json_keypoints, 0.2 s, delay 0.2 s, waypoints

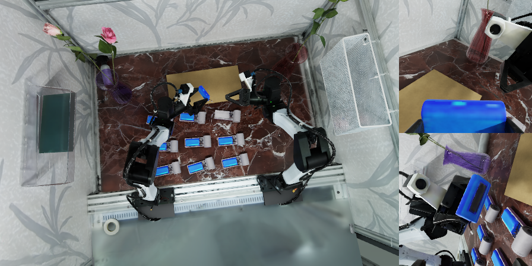R 397 -87 178, 19 97 -15, 21 -19 -96, 74. L 428 31 159, 44 -89 -14, -84 -46 28, 68. Camera 108 72 1103, 16 -2 -99, -11 -99 0
{"right": {"points": [374.7, -203.4, 196.1, 387.2, -78.1, 223.5, 407.3, -95.7, 133.2]}, "left": {"points": [375.7, 137.3, 175.5, 390.9, 10.5, 171.2, 465.1, 50.6, 146.8]}}

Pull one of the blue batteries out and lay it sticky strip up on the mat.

{"right": {"points": [372.6, -188.3, 216.1, 398.1, -67.9, 254.4, 401.2, -75.6, 160.3]}, "left": {"points": [384.3, 118.6, 187.0, 388.4, -5.2, 208.1, 458.7, 18.0, 199.2]}}
